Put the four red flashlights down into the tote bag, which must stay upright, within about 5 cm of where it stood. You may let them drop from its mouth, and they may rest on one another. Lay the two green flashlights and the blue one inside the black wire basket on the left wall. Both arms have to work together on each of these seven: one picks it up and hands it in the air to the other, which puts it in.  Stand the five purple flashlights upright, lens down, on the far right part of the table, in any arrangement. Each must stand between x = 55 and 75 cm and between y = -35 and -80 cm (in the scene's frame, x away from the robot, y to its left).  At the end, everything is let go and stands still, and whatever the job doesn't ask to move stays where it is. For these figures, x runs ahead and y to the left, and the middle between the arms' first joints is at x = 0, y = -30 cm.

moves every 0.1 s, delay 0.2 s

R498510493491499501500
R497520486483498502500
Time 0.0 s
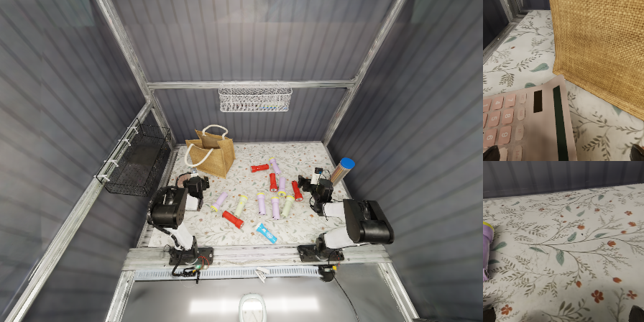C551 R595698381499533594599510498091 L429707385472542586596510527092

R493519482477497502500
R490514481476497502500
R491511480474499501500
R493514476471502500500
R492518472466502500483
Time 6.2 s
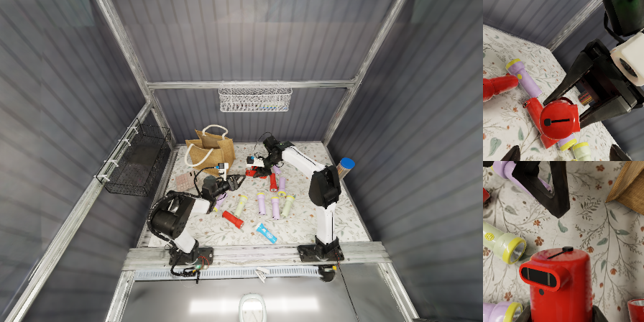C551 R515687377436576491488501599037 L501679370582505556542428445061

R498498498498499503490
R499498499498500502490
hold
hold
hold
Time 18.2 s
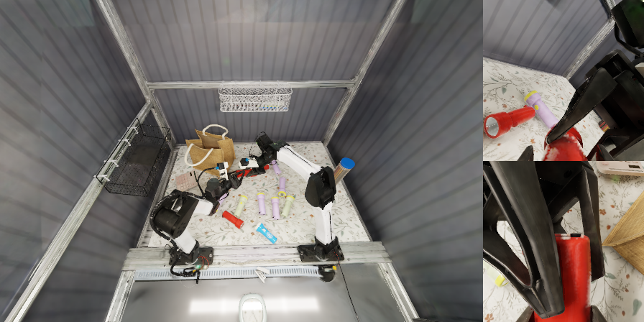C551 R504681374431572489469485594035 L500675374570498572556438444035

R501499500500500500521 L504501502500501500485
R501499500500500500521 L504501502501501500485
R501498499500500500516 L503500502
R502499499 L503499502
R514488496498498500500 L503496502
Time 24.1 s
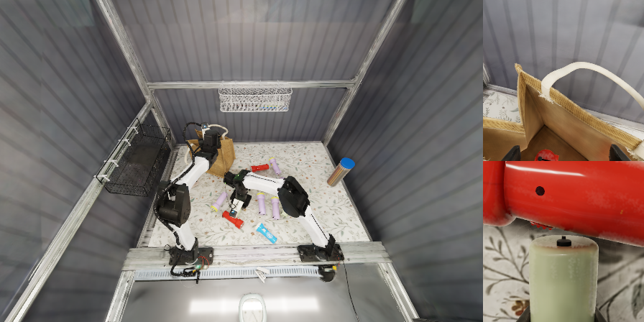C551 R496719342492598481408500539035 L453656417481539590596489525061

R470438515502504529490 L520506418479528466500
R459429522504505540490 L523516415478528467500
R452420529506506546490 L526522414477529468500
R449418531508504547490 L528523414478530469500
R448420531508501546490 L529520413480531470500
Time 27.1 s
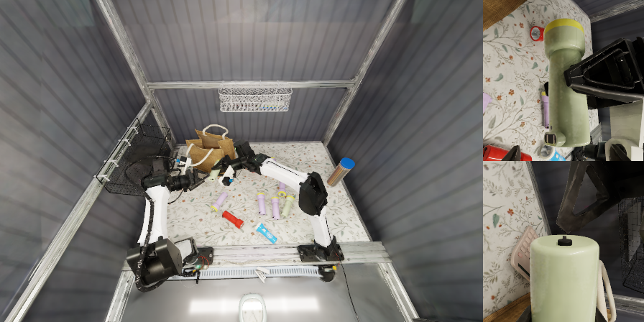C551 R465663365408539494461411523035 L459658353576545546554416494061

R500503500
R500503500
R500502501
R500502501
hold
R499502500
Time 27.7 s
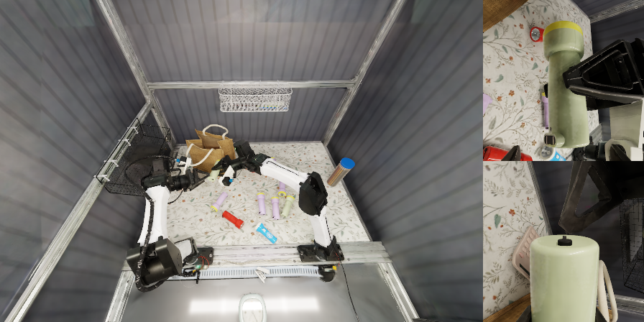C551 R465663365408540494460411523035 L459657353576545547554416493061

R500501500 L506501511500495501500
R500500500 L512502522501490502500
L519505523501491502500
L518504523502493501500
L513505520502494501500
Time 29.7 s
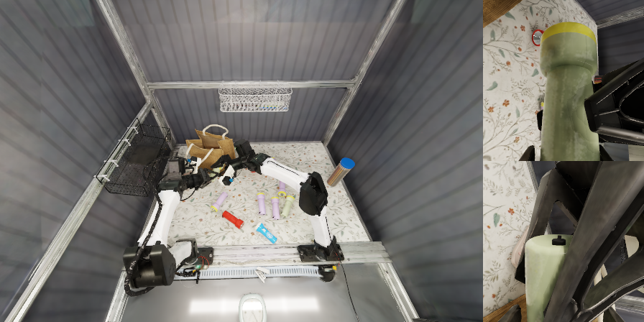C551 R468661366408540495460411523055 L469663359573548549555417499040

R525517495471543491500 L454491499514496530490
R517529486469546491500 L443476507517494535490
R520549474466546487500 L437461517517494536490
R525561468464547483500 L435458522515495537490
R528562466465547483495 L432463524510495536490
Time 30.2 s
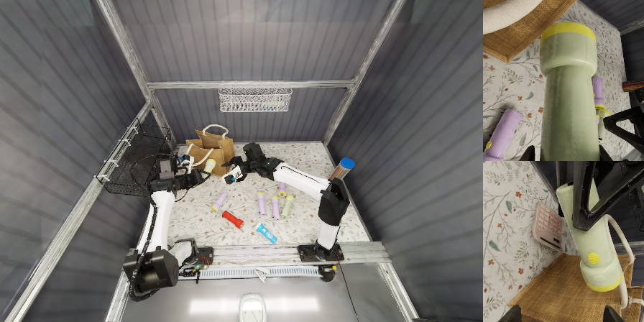C551 R478663360417551521470427561055 L454658360554558561577437491040

R529561464466547483495 L432466524507495536490
R529559462468547484495 L430468523505495536490
R528559461469547484500 L429468522504495536490
R528557459470547483500 L426471522501494536490
R528558459470547482500 L424474521499494536490
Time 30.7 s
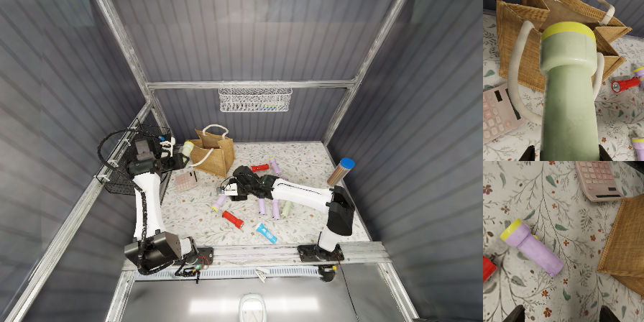C551 R483678345439573531495457590049 L431643371527565571595470491040

R525557461470545481500 L423478520497494535490
R522554464471544480500 L422481518495493535490
R518546465471538482500 L429484515494493532490
R514540465471532484500 L436487513494494530490
R508530479479523488500 L454488512497495522490
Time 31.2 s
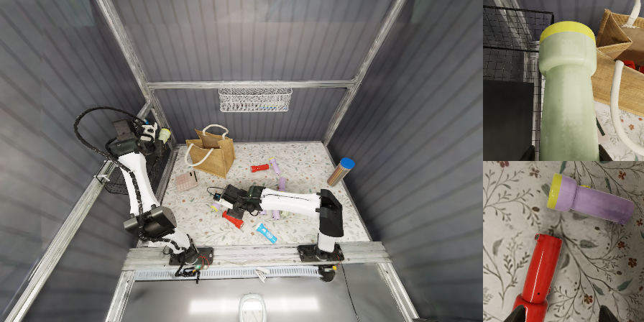C551 R487694328469592523540490591049 L400632383492568572599514498040

R502523492487516491500 L467486513501496514490
R502519497492509492500 L480488508502497508490
R505518497495505493500 L487489504502497506490
R509519495495503493500 L490492500502497504490
R509519495496502493500 L491493500502497504490
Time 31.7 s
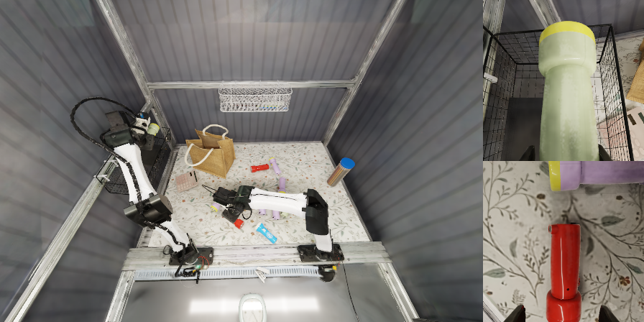C551 R486696325476596515556501583049 L390630388480567571596529500040

R508519496496502493500 L491493500502497503490
R508519496497501493500 L491493500502497503490
R507517496497501494500 L492493500502498503490
R505511497498500496500 L494493501502498503490
R504505499 L496494502
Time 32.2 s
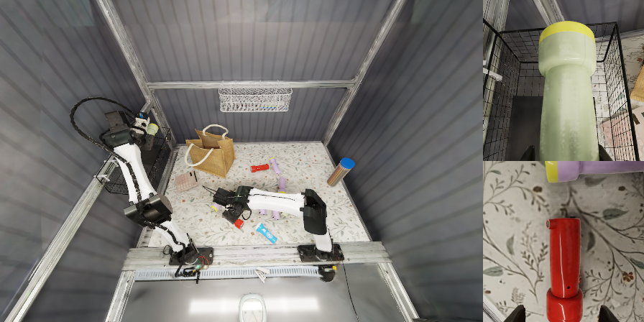C551 R487699324480597513558501582049 L389630388478567571595530501040

R502503499 L498497502
R502503499
R501502499 L501502501
R501502500 L501502501
L501502500
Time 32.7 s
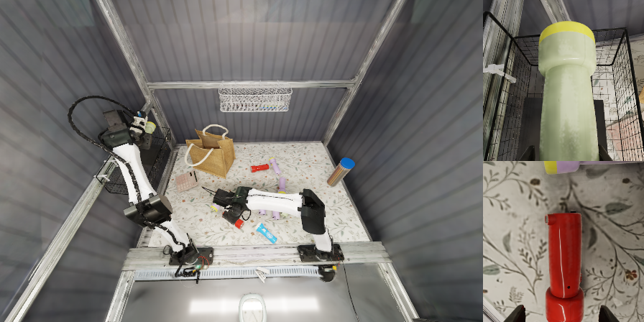C551 R488701324482598512558501582049 L387628388475565572594533503040

L501502500
L501502500
L501502500
L501502500
L501502500
L501502500
R492515505501500503500 L501506505502507501490
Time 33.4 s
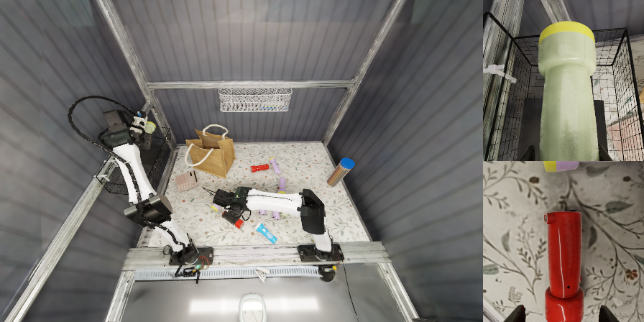C551 R488701324482598512558501582049 L387628388475565572594533503040

R483530511502500506500 L501509510505513503490
R483542510502499505500 L499521510505514502490
R484544510502499505500 L497522505505512501490
R488532508502499504500 L497513502507508502490
R489522507501499504500 L497506501507505503490
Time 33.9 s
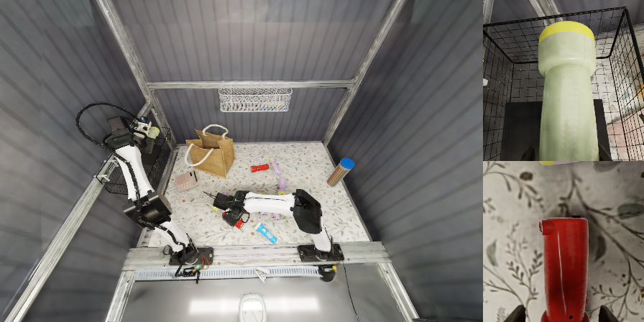C551 R487714324484598511558500582049 L385641391483568571595530493040

R490509506501498504500 L500500500507503503490
R494502505501499503500 L501496499506502502490
R497498504501499502471 L503491497505502501490
R498498503501500501471 L503487496505502501490
R498498502501500501485 L504486495504501500514
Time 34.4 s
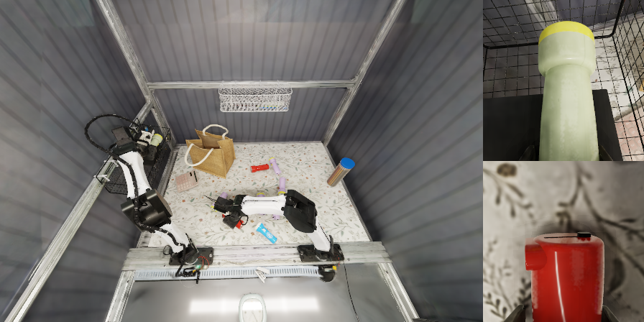C551 R486720325483598511557501582036 L384650392485568572595530491040

R498499502501500501485 L505488493503500500509
R503484498499498499485 L505489492502500499507
R508469494498497497490 L505490491
R493451500498488510490 L513488484496498496500
R476435508499480524490 L520485476491497492500
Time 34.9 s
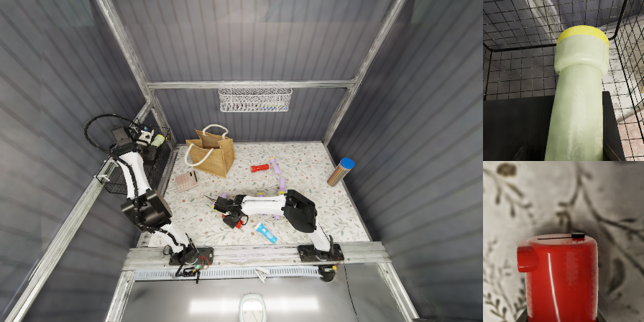C551 R486720325484598511557500582036 L383649392484567573595531492049

R466423525501474534490 L524467475493495492500
R463419538502473539490 L523456478495495492500
R466426544502473538490 L544462481500502481500
R466431544502472536490 L564472481504509469500
R468431539501472535490 L576491479505514464500
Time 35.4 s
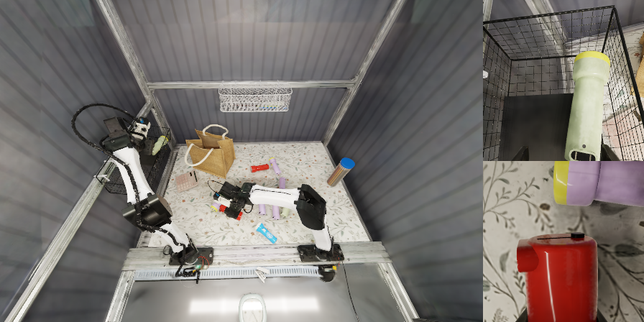C551 R482704334459591499536517592036 L389630388484565574596529495049

R471434534499472534490 L581492479507515464500
R475443531498472532490 L583497474506514466506
R479448529497473531490 L581499473506514467506
R482452524499475530490 L577508472503514467508
R485453519500478529490 L573513473501514467505
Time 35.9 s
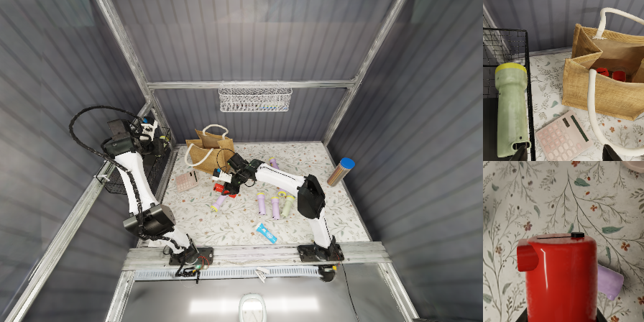C551 R474684354431571484504526597036 L415632380521561576598490481054

R487460514502484523490 L571518473499514466505
R487466513503490519490 L569521473497515466500
R490474506503493513490 L565524472495515467500
R493479501503495510490 L561525472494516468500
R495480500503496508490 L550526475493514471500
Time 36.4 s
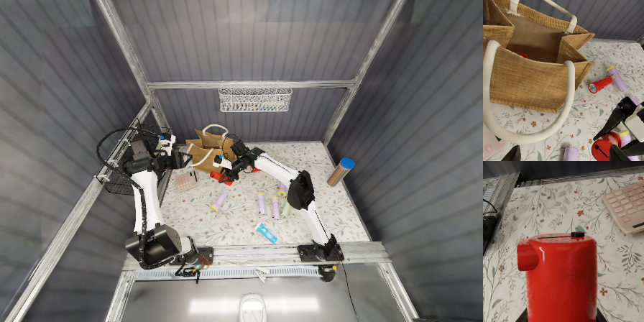C551 R469677363421555474485525596036 L441644369554550567582453468061

R496481499503496507490 L542526478493512475500
R496481500503497507490 L529524481495507485500
R496481500503497507490 L521525482496504494500
R497484500502497506490 L512512486499502498500
R498487501502498505490 L507503491
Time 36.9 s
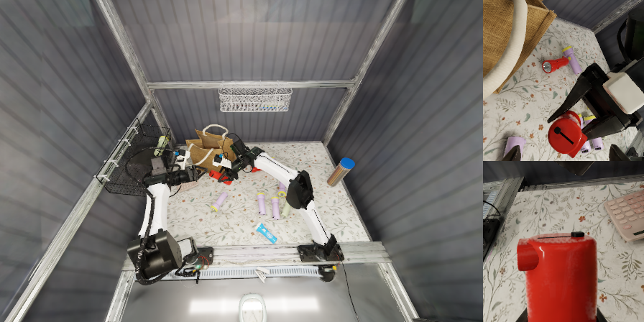C551 R469675363420553472483524596036 L455658363572542555565432467061

R498491502502499503490 L503499495
R500498501 L503500495
L503501494
L504501493
L503501494
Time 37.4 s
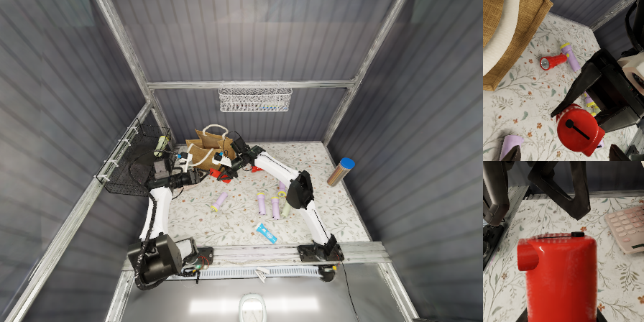C551 R468671363418550472480521596036 L456660361573541555565432465061

L503501495
L502501496
L502502497
L501501498
hold
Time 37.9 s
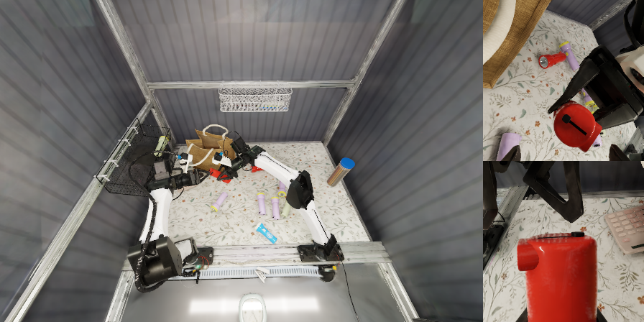C551 R468671363418549472480521596036 L457660360573541555564431466061

hold
hold
hold
hold
hold
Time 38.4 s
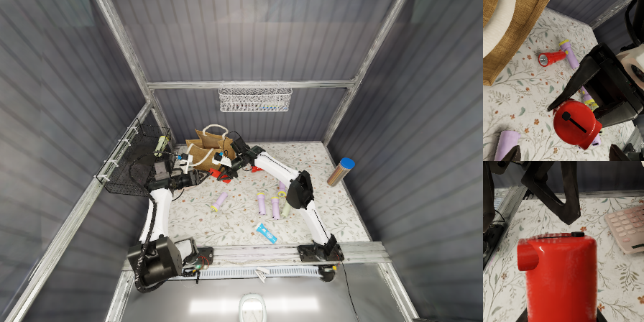C551 R468672363418550471480521596036 L457661360573541554564431467061

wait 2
R500499501 L507497510502496500500
R499498500 L514494520503492500500
L520499524503493500500
L517503527503493501500
L511506524502493501500
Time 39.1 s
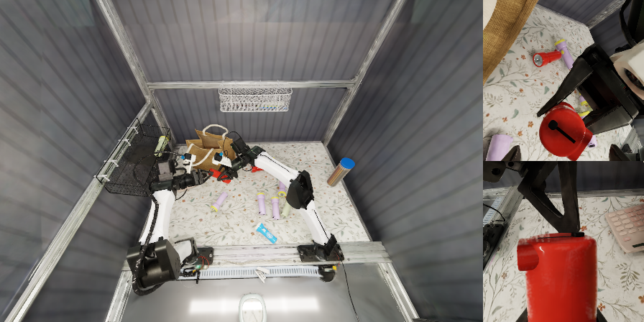C551 R468672363418550471480521596036 L464660361574540554562430466061

L508509521501494501500
L503507515500495501500
R500498501 L499504511500496502500
R500498501 L497503509501497502460
L497502507501498502460
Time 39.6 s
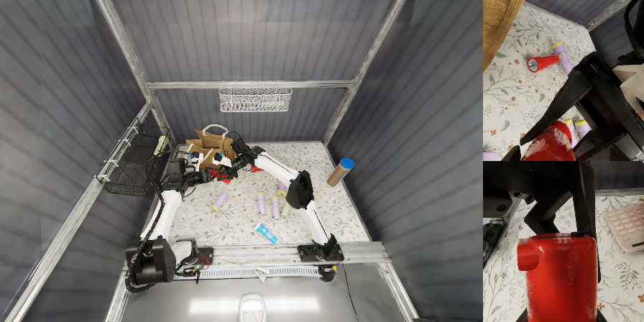C551 R468672363418550472480521596036 L469663365574540555562429467061

L501499504502501500478
L502499503502501500480
R500501501500500500521 L502499503502501500480
R501501501500500500521 L502499502502502500480
R501500501500500500516 L502499502
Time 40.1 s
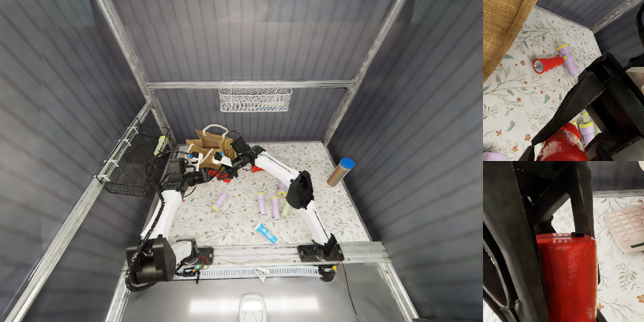C551 R468671363418550472480521596037 L468664366572541556564430469040

R502501500 L502499502
R517495500499498499500 L501499502
R532489500497497498500 L501498502
R549490505499505489500 L492493496506506503490
R560488507501513481500 L485487490510511506490
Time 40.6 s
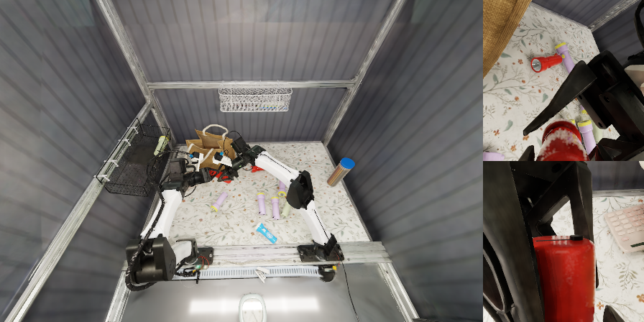C551 R471672363419551471480522595055 L468664365573541555563430468040

R557491489501521475500 L478469500515511509490
R552499473499526471500 L476450512519509511490
R547513462497528471500 L479441526521508512490
R540520459498527472500 L481443533521507512490
R542529456497526472494 L482453541519506512490
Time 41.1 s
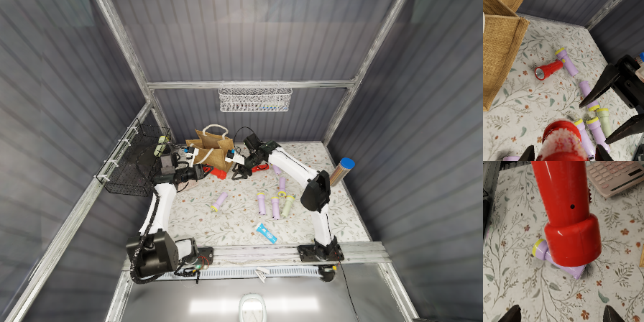C551 R490669362429569487505524597055 L462654368574539555566441453040

R545532456497527472494 L481460546517505512490
R550534452497526471495 L480468552517505512490
R554534448496526471500 L478473555517504512490
R554534447497525471500 L477481557517503513490
R554535448497525472500 L476487558517503513490
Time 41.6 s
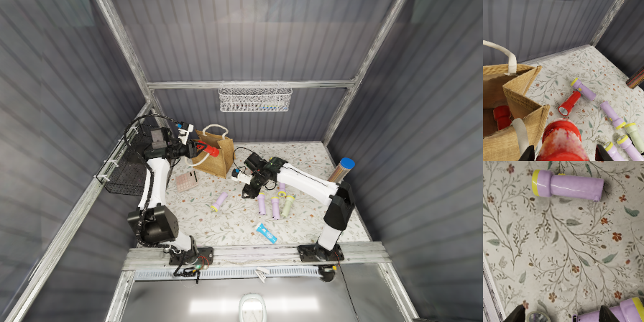C551 R505680341456590499538520590049 L454636389573535559569466436040

R551534450498524473500 L476492556518502514490
R550533451499523473500 L476495554519500514490
R545530458499520476500 L483503540514499511490
R540528463500517478500 L488507529510498508490
R531522471499510486500 L491504517506497505490
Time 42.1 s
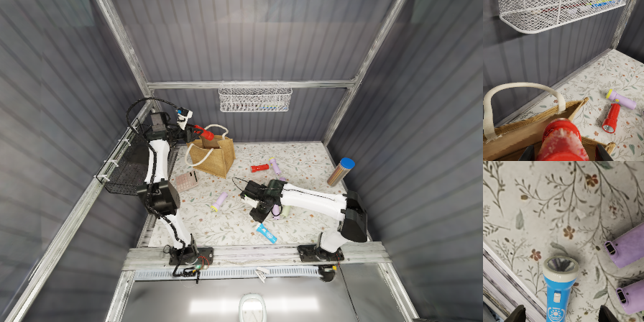C551 R521694317489599501564506577049 L447634413571532563568492427040

R523517475498503493500 L493498511505497504490
R517510485499501497500 L493497507504497503490
R511504492 L493498506503497503490
R507501496 L494498506502497503490
R508502496 L494499505501497502490
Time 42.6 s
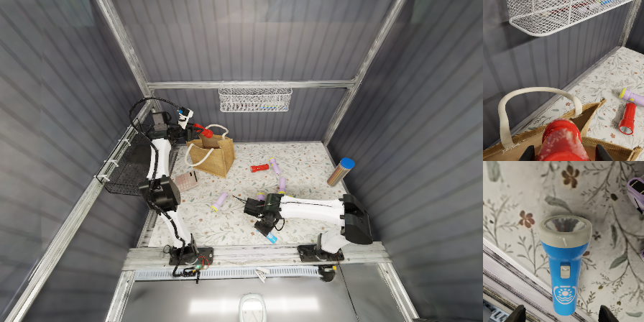C551 R527700309498600500568501573049 L446635416570531564568497427040

R509502495 L495499505501498502490
R510502495 L496499504
R508502496 L497499502
R506501497
R505500498
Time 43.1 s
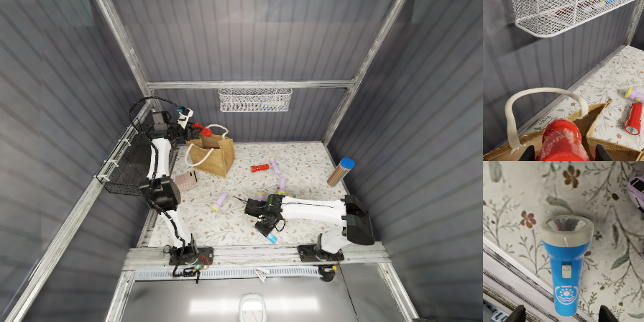C551 R527701308498600500569501573049 L445635418569532566569500428040

R504500499
R503500500
hold
hold
hold
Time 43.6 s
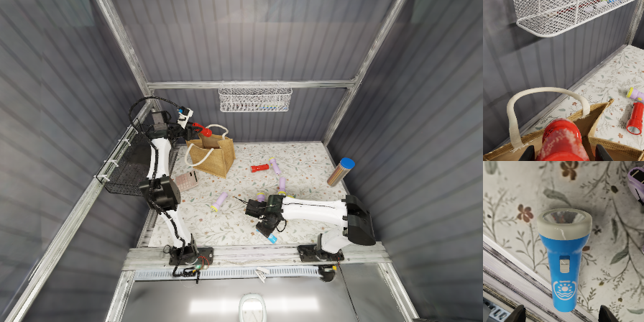C551 R529701308500600500569501573049 L445635418568532566569500428040

hold
hold
R492516502501499504500 L502506507503498500490
R484532503502499508500 L503513514506496501490
R486544502502499507500 L506528515505496500490
R486545502502499506500 L509533511504496500490
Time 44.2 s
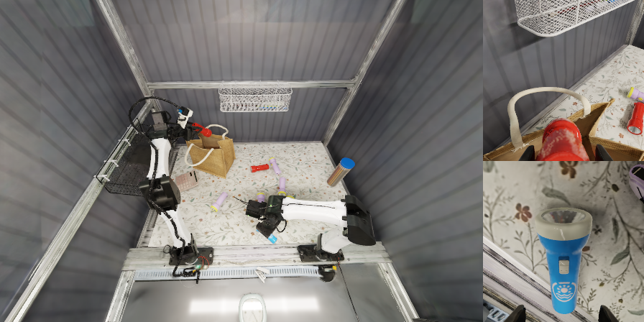C551 R529705307499600500569501573049 L444638419567532567570501429040

R488539502501499504500 L512527506503498500490
R491532501500499502500 L512519503503499500490
R492520501500499501500 L508502500505500500522
R494511501 L505495497504500500522
R496507501500499500470 L504491495503500500517
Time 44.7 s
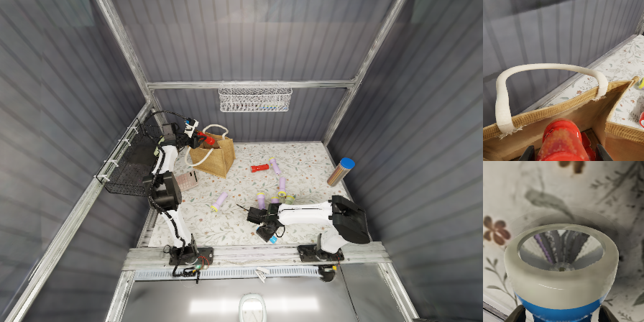C551 R529718307498600500569501573049 L446655422566534567572497431042

R499506500500499499470 L504491492
R499506500500499499485 L502496476490495498500
R499506500499500499485 L501500461478489496500
R507491496498500496485 L506501440472485495500
R515476492496501492490 L511503426470483494500
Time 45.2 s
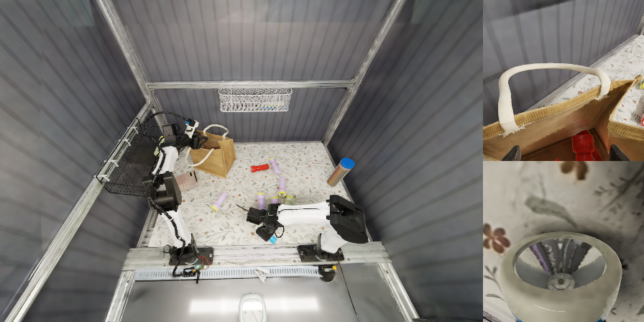C551 R529719307497600500569502573035 L446655421565535568573496432061

R501463496491510499490 L515510416469483494500
R480454503488520509490 L517514414470483495500
R452457518486527519490 L516520413470483495500
R436464530485531523490 L514525412469482496500
R429469534484529523490 L513528412469482496500
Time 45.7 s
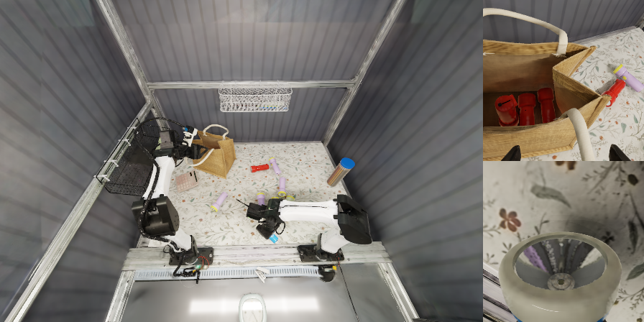C551 R526707309493600493578509562035 L451652389554554565584472453061

R426474534483527521490 L512529411469482496500
R426474533482525520490 L510531410469481496500
R426471532482524519490 L509532409468480496500
R427469531481523519490 L508532411468480496500
R428469529481522519490 L507533414468479496500
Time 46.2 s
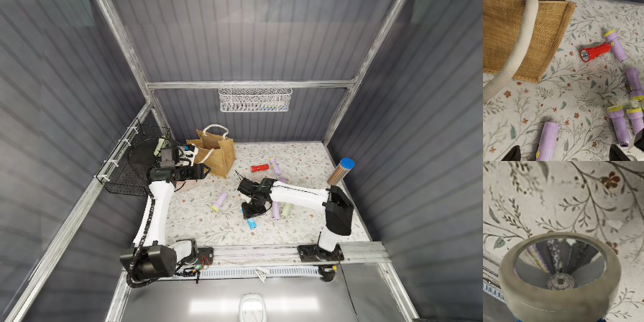C551 R501696323466593484589537528035 L457657356546569556589458479061

R429469528480521519490 L505533425471480497500
R430468527480520519490 L504532436473481498500
R436469524481517519490 L507529457480489498500
R442471521482515518490 L510526473487495498500
R458481515487510514490 L506521486491497499500
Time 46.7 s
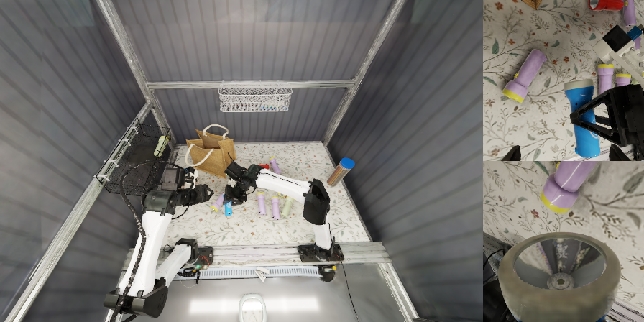C551 R476685335444580479582557494035 L462662330542579544587452504061

R470489512492506510490 L502516493494497500500
R481495508496503507490 L498510497497497501500
R485496507498501506490 L497509497498498501500
R486496507499500506490 L497509497498498501500
R487496507500500506490 L498509497498498501500
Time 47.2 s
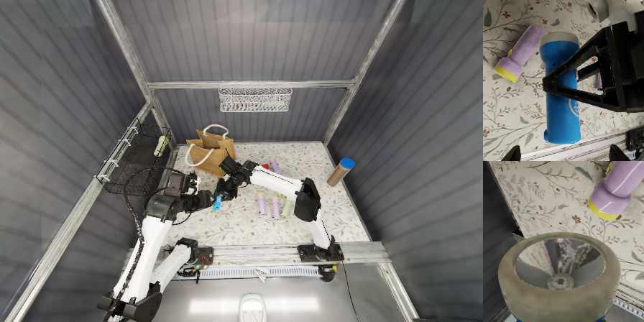C551 R469681337436574477577560480035 L464665327543581540586450507061

R487496507500499506490 L498508498
R487496507500499506490 L499505499
R489497506501499506490 L499502500
R493498504501500504490
R497498502
